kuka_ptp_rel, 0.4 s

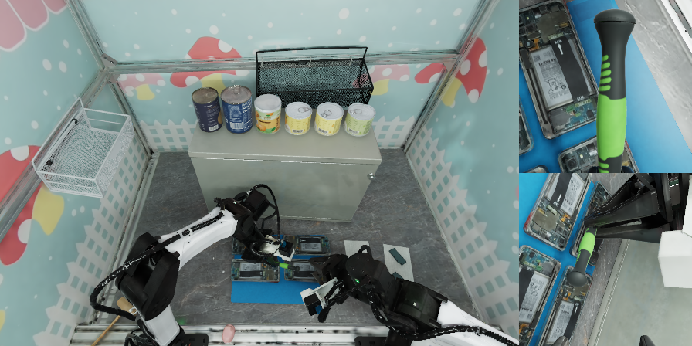R joints 56 42 35 -29 4 -73, 164 -89 189, 52 62 -59, 55 29 79, 41. L joints -39 100 73 -55 35 76, 211 22 110, -27 -53 -80, -90 43 3, 10. Camera -91 35 908, 62 3 -78, 2 -100 -3

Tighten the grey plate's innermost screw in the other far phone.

R: PTP_REL {A1 0.80, A2 1.27, A3 1.41, A4 -0.11, A5 -1.55, A6 -9.04}
R: GRIP(40.3)
L: PTP_REL {A1 2.44, A2 3.38, A3 4.30, A4 -4.73, A5 4.12, A6 7.86}
L: GRIP(0.0)
